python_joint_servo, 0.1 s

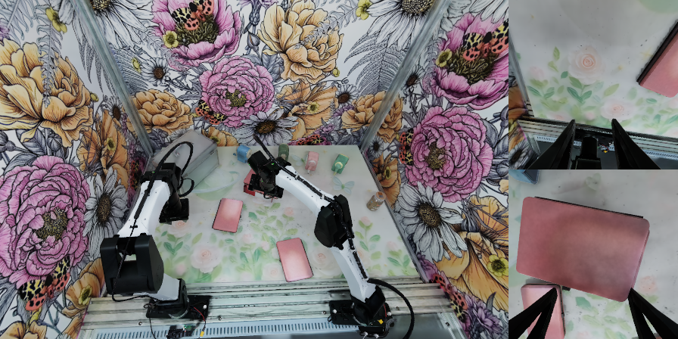R joints 41 138 132 -67 11 50, 427 18 92, 34 2 -94, -19 -98 -10, 93. L joints 6 85 72 -76 -3 -6, 250 338 134, 0 4 -100, 21 -98 -4, 47. Camera -130 66 885, 64 0 -76, 3 -100 2
right.servo_j([0.716, 2.412, 2.302, -1.162, 0.199, 0.881])
right.gripper.move(0.093)
left.servo_j([0.103, 1.490, 1.250, -1.318, -0.044, -0.113])
left.gripper.move(0.047)

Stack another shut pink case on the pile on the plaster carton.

right.servo_j([0.680, 2.209, 2.092, -1.177, 0.147, 0.766])
right.gripper.move(0.083)
left.servo_j([-0.204, 1.506, 1.201, -1.138, -0.139, -0.853])
left.gripper.move(0.064)
